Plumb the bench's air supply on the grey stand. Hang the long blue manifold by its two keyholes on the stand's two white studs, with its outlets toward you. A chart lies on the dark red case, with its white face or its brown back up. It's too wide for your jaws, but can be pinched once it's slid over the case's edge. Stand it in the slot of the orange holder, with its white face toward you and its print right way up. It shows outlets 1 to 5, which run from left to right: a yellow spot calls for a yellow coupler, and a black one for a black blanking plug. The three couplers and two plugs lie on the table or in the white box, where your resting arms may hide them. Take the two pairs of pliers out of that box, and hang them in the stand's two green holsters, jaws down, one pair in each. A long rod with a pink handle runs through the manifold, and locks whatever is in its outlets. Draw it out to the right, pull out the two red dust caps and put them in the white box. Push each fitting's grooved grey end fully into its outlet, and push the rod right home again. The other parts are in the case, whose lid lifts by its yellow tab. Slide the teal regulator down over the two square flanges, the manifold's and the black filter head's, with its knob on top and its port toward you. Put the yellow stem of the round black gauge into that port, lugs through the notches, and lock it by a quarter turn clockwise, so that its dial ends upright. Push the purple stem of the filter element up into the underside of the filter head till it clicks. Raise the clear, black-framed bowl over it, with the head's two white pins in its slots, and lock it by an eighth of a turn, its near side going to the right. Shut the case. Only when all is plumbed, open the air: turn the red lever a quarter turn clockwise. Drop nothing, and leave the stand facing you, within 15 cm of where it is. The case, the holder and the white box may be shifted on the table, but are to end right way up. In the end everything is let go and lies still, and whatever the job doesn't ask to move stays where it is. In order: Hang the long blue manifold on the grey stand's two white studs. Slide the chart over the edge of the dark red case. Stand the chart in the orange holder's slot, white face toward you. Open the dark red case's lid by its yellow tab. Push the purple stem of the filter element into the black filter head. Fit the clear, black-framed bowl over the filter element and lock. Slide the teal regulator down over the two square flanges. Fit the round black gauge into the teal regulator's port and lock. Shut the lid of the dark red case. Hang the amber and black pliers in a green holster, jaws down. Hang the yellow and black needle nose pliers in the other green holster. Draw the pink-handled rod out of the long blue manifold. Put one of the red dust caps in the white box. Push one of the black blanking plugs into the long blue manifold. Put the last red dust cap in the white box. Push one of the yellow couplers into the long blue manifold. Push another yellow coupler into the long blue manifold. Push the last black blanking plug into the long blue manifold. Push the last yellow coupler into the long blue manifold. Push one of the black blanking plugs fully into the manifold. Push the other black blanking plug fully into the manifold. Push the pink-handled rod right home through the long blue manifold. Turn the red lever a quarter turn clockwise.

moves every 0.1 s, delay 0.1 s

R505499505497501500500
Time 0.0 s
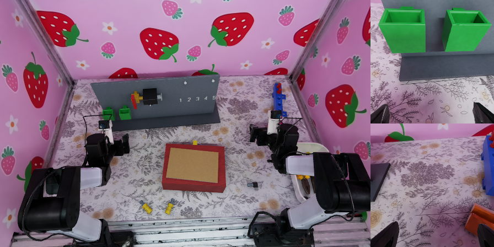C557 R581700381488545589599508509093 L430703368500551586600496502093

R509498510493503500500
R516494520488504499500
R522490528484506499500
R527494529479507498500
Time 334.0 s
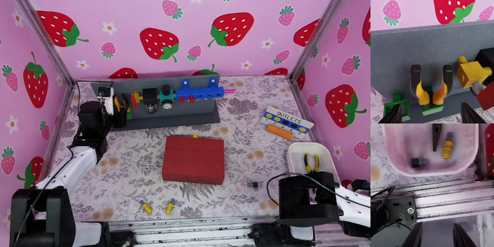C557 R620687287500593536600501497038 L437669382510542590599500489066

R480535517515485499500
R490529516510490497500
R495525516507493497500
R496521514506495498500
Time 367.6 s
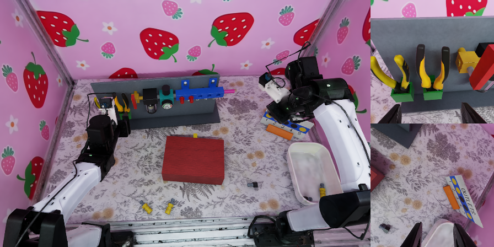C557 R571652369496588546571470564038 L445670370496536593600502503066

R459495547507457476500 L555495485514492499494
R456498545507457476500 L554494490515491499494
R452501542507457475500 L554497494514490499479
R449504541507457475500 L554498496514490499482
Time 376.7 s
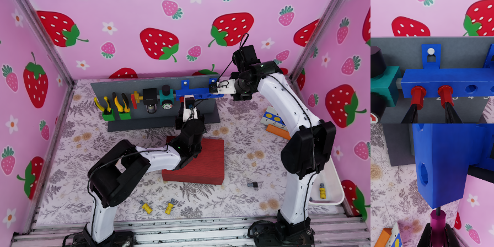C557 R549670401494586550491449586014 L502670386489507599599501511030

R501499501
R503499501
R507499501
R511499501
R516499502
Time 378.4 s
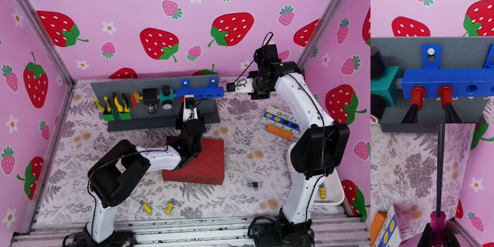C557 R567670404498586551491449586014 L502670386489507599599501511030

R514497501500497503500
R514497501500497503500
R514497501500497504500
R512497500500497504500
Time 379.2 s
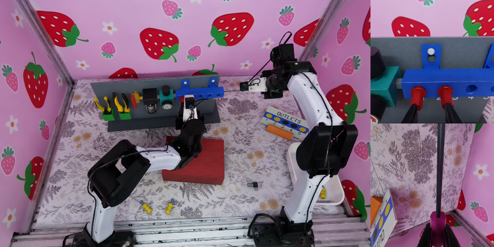C557 R579671405500586551492450586014 L502670386489507599599501511030

R508496502501495505500
R507495502501495505500
R506495502501495505500
R505495503501494505500
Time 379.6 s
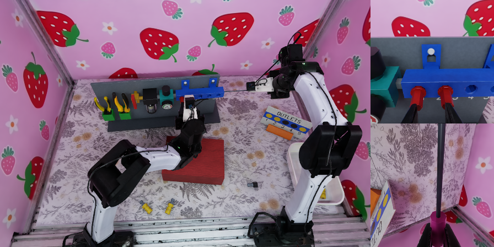C557 R586671405501586551493450586014 L502670386489507599599501511030

R505495503501494505500
R505495504501494505500
R505495505501494505500
R504496505501494505500
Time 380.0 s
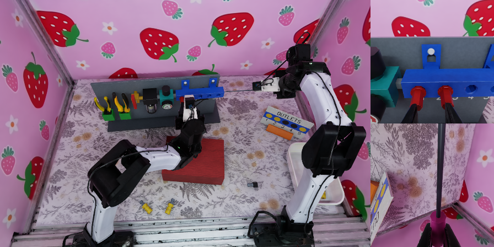C557 R592670405501586552493449586014 L502670386489507599599501511030

R503499504500494506500
R500502503499494506500
R498503504499493506500
R496504504498493506500
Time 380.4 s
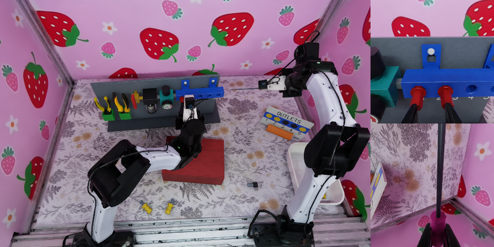C557 R596668406501585553493447585014 L502670386489507599599501511030

R496506504498493506500
R495507503497494506500
R495507502497494506500
R494507502497494506500
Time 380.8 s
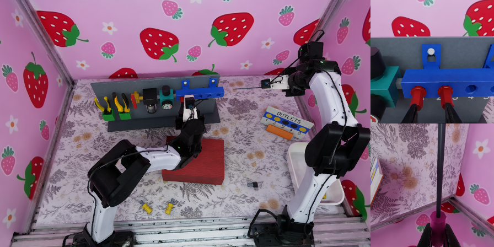C557 R598668406501585553492447584014 L502670386489507599599501511030

R493507501497494506500
R491507501497495506500
R490507501497495506500
R489507502497495506500
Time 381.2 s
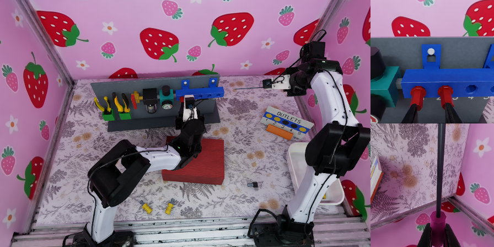C557 R599668406501585553492447584014 L502670386489507599599501511030

R489507502497495506500
R489507502498495506500
R490507500498495505500
R492504499498496504500
R495502499499497503500
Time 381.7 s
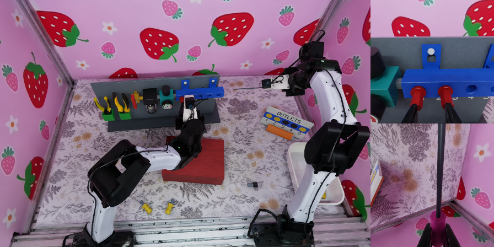C557 R597669407496586552491448585014 L502670386489507599599501511030

R498501500
hold
hold
hold
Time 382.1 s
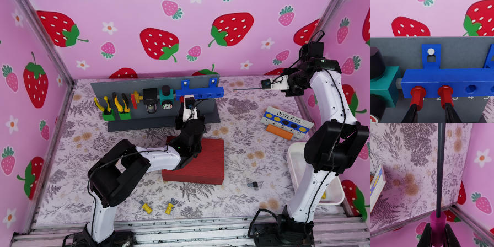C557 R596669407493586551491449585014 L502670386489507599599501511030

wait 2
R499502493499502499500 L501500496
R498505486497503499500 L502500492
R495513467494505500500 L503499482500501499500
R493512450492508500500 L503499474
R492508438492511499500 L496498462497500499500
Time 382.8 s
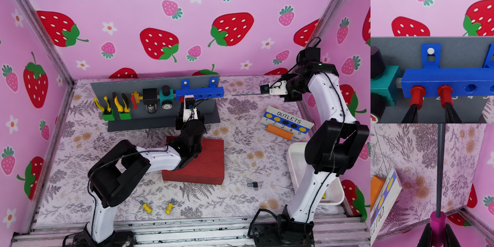C557 R595678398493591541494458591014 L503671384490508599599502510030

R490505438493512498500 L489490456496500498500
R487512438490513498500 L472482461492499496500
R487521438487515499500 L460483469488498496500
R485532442482518499500 L454491473483498498500
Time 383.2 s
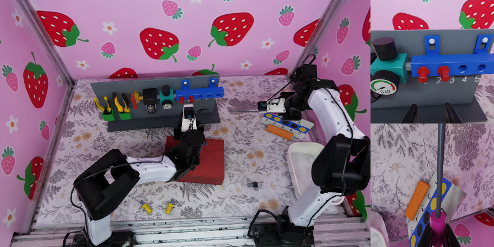C557 R592681380497594533501467594014 L501668374492512599600500508030

R482539443478520499500 L452502475479499501500
R477545465478520499500 L450512474475501503500
R474551483479520498500 L449517472473502504500
R477554501482517498500 L446518468471503504500
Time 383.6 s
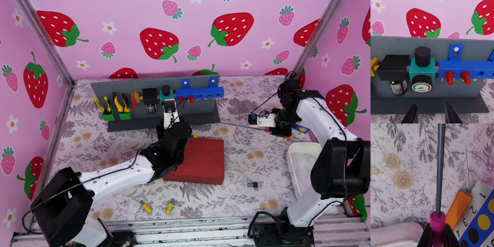C557 R584695367500599511518489598014 L485659367492528596599497510030

R481551511487514498500 L445518466470503503500
R490536513495510497500 L442515462468504502500
R496527510500506498500 L441510460467504501500
R499519505502504498500 L441505458467505500500
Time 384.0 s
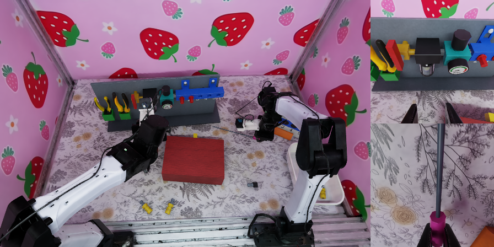C557 R579711370501600499528501596014 L466659360492551585599499510030

R500518501501502498500 L441504455466505500500
R501516496 L443507452465507501500
R501514494498501498500 L445508450464508501500
R501510493498501498500 L447507448468509500500
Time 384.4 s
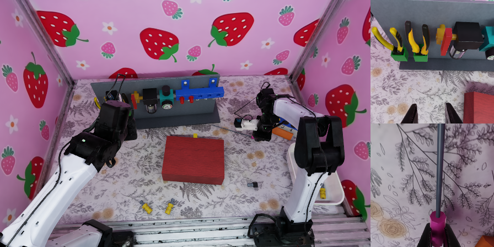C557 R579714372500600502529498596014 L445656353491573568599499513030

R501508493497501498500 L449505447473510499500
R501507492497500498500 L453504449480510499500
R501506491497500498500 L458500452486511499500
R501505492497500498500 L473497461492511499500
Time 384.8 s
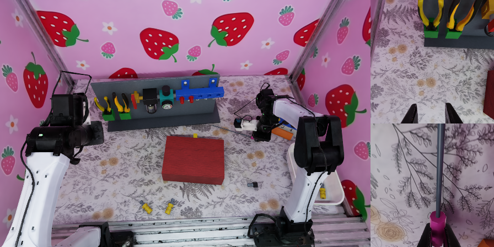C557 R579715372500600502529498596014 L423655341491585552599501515030

R501505492497500498500 L486496471495511499500
R501505492497500498500 L501498481497511499500
R500504493498500498500 L507499487498509499500
R500503495 L508499490499506499500
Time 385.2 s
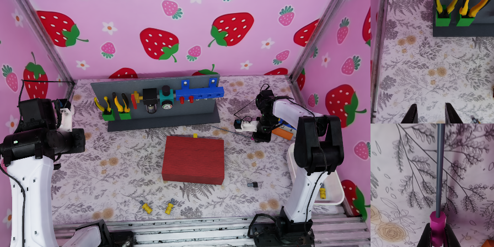C557 R579716371502600500529499596014 L418655336495587550600501508030

R499501498 L507498491499504499500
L505498491
L505498492
L504498493
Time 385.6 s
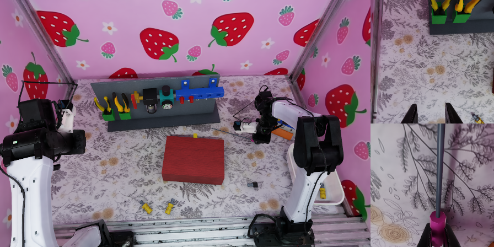C557 R579716370503600500529499596014 L419655335497587549600501505030

L502498495
L501499498
hold
hold
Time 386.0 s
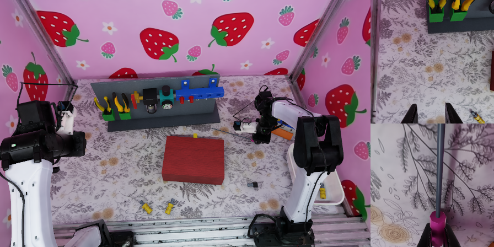C557 R579716370503600500529499596014 L420654334497587549600501504030

hold
R500499501500500500520
R500499501500500500520
R500499501500500500512
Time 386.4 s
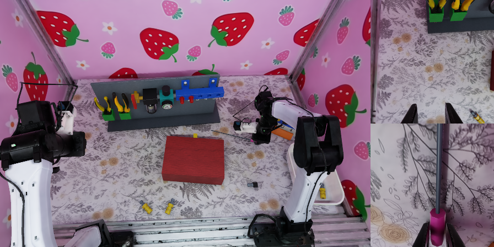C557 R579716370503600500529499596033 L420654334497587549600501504030

hold
hold
hold
hold
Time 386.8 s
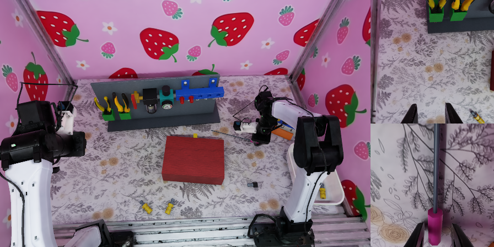C557 R579716370503600500529499596033 L420654334497587549600501504030

hold
hold
hold
hold
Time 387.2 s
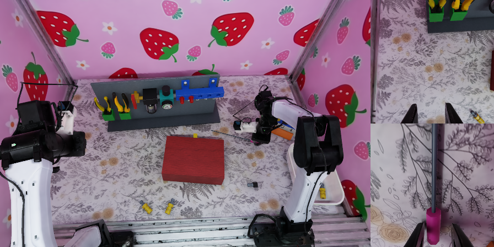C557 R579716370503600500529500596033 L420654334497587549600500504030

hold
R500496500
R500491500
R499478500
R498467500501501501500
R486457500505507504500
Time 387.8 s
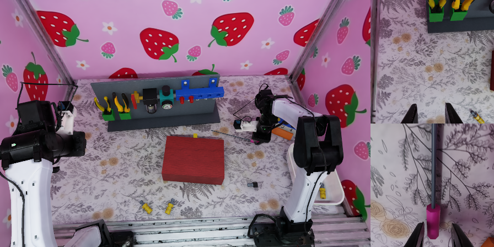C557 R579713371503600499529500596033 L420654334497587549600500504030

R474450500509513507500
R455447501514521512500
R443448504519528516500
R437452507521533518500
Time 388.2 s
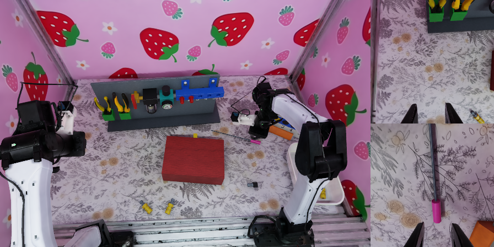C557 R568700371497600509542494590033 L420654334497587549600500504030

R436457508522536520500
R437460511522538521500
R438460514523540522500
R440457517525541522500
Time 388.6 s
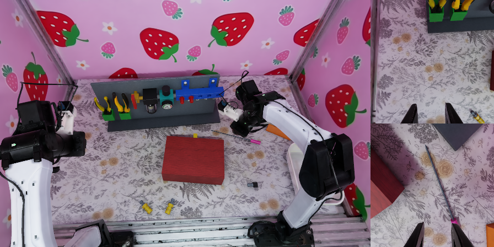C557 R547689370487595528569488572033 L420654334497587549600500504030

R442454519526542522500
R444451521527542522500
R445449523528542522500
R445443526527539521500
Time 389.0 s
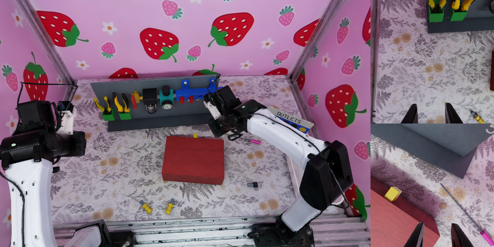C557 R526681369486586550589489544033 L420654334497587549600501504030

R445442528525536520500
R448449526519528516500
R453456521513521511500
R467473523508515506500
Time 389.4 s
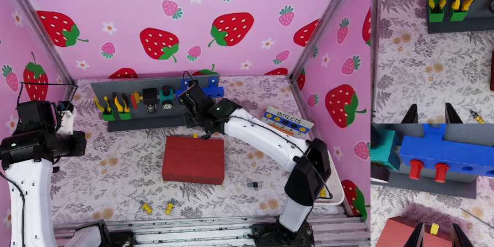C557 R504665375487573567598499520033 L420654334497587549600501504030

R480489526505511503500
R496503523503508500500
R503507519503506499500
R506500514504505500500
